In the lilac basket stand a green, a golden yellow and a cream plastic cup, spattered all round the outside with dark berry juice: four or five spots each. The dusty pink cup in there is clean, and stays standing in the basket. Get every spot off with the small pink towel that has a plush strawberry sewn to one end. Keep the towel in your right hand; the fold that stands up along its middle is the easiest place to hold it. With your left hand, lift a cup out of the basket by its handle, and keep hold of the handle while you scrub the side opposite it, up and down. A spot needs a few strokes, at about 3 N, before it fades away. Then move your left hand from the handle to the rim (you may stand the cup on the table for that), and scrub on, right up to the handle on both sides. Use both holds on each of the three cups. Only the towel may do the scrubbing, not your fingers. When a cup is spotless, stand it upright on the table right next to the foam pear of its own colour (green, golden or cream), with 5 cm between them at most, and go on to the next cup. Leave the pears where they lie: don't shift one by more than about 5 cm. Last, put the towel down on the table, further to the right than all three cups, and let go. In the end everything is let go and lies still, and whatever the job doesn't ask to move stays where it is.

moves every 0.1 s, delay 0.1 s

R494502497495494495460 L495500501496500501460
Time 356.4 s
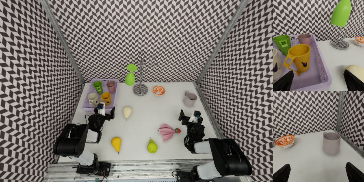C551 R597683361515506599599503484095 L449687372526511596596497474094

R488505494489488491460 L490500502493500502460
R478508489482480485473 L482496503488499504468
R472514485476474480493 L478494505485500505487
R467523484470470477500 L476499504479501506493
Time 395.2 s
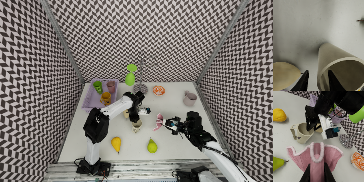C551 R540670333421543545524454586018 L501698351513599493514491401037

L506500501
L505500499
L505500499
L504499498
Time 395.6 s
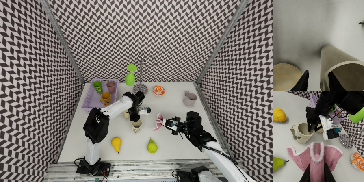C551 R540670333421543545524454586018 L502699352514599495514493401037

L503499498
L501499499
hold
L500497500
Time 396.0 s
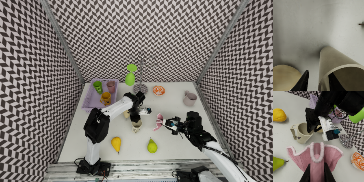C551 R540670333421543545524454586018 L503699351515599495514493401037

L500497500
L500497500
L500497500
L500497500
L500498500
L500498500
L500498500
L500498500501501500463
L500498500501501500463
L500498500501501500486
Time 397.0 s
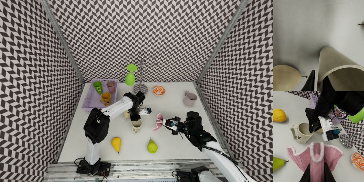C551 R540670333421543545524454586018 L503699351515599495514492401010

L500498501
L500498501
L500498501
L500498501
hold
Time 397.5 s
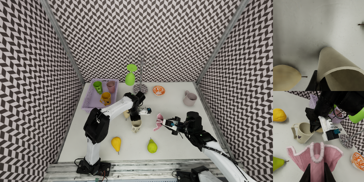C551 R540670333421543545524454586018 L503699351515599495514493401005

hold
hold
L500480500501499499496
L500460500502497497496
L501434497509489487496
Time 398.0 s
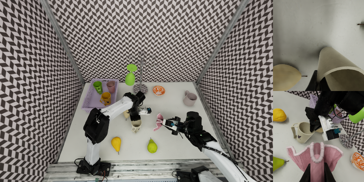C551 R540670333421543545524454586018 L503697351515599495514493401005

L502417494515481477496
L502418488517475471496
L506427489516473468496
R485501504 L512451495512476473496
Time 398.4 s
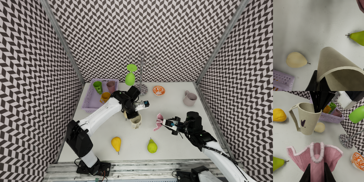C551 R540670333421543545524454586018 L501671347534593517529507404005

R471501508 L515467502508479477496
R474500508 L515484509504485485496
R487497508 L511494512503490491496
R499495507502504501490 L509498513502493494496
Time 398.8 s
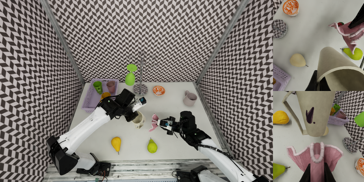C551 R532671334420544542521455587018 L502660343547582531545508411005

R501495505502503501490 L508499511502495496496
R501497503 L507498510502497496496
R501498502 L507498510502497496496
L506499508502498497496
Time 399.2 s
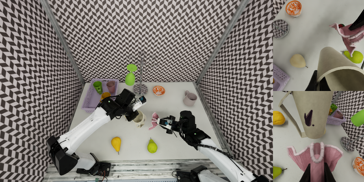C551 R533670335421543545524454586018 L502659345548581534548508413005

L504500506
L502502504
L501502502
L501503501
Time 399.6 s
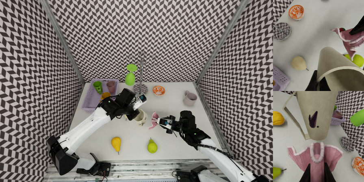C551 R533670336421542545524454585018 L504658346550579536550508414005

L500504501
L500504501
L500503500
hold
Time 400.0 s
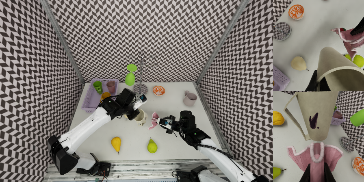C551 R533670336421542545524454585018 L504659347549579536550508414005

hold
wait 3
R486485492501504500490 L497502498496491497496
R472469486503510501490 L495503497492482493496
R469472491503509501490 L495502497493484493496
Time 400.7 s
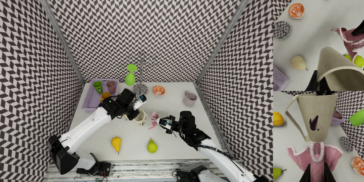C551 R530669334422542546524453585018 L503660347548580536553506415005

R479482506502510501490 L498495498497489494496
R491499519500509500490 L510484494500498491496
R490505518499506500490 L520479489500504488496
R492504513 L520480487500506488496
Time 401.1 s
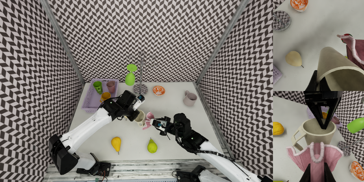C551 R522664332424541550528451582018 L503663346547581536562499421005

R494501512503501503490 L518480488500506488496
R496505512503500503490 L520480487499507487496
R498509514503500503490 L521480486499508487496
R500514513503499502490 L522480483499509487496
